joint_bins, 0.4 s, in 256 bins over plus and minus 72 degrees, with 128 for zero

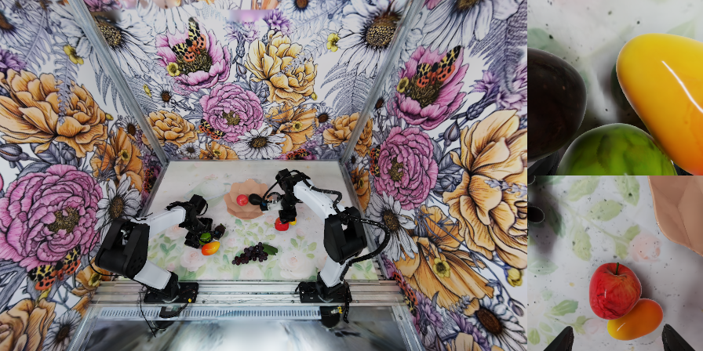R joints 23 99 80 -68 -9 -70, 286 -146 117, -2 17 -99, 100 8 -1, 70. L joints -15 90 47 -47 9 91, 220 217 19, -6 -16 -99, -96 29 1, 94. Camera -131 -58 889, 65 0 -76, 0 -100 0

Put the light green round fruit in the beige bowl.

128 128 128 128 128 128 191 128 128 128 128 128 128 145
